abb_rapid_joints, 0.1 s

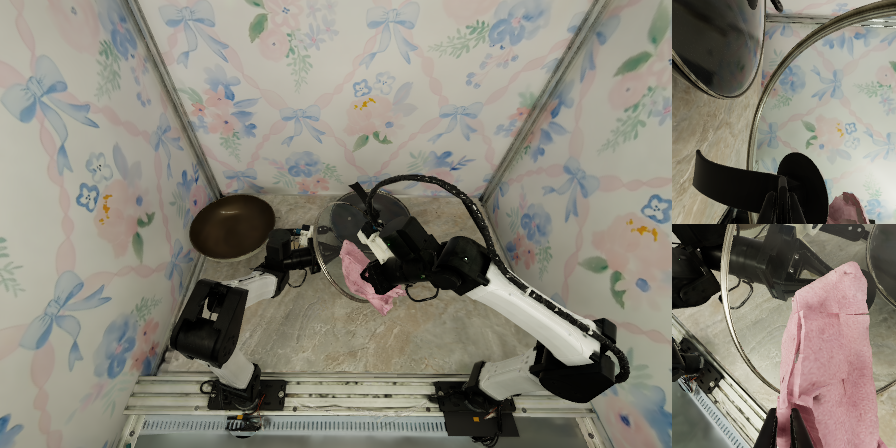R joints 55 84 97 -64 -2 23, 205 0 299, 32 53 -79, 60 -76 -26, 8. L joints -15 92 41 38 55 -79, 347 67 185, 31 -94 -13, 5 -12 99, 6. Camera -118 78 882, 63 -1 -77, 1 -100 1
T_ROB_R: MoveAbsJ [55.2,83.7,96.7,-64.4,-1.7,22.6], vmax, fine, tool0;
T_ROB_R: g_MoveTo 8.5;
T_ROB_L: MoveAbsJ [-14.9,92.5,41.4,37.8,55.2,-78.9], vmax, fine, tool0;
T_ROB_L: g_MoveTo 6.1;

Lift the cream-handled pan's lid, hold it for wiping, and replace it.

T_ROB_R: MoveAbsJ [56.8,80.1,89.3,-58.0,0.0,24.4], vmax, fine, tool0;
T_ROB_R: g_MoveTo 0.0;
T_ROB_L: MoveAbsJ [-14.8,95.2,40.2,48.6,64.5,-83.2], vmax, fine, tool0;
T_ROB_L: g_MoveTo 0.0;
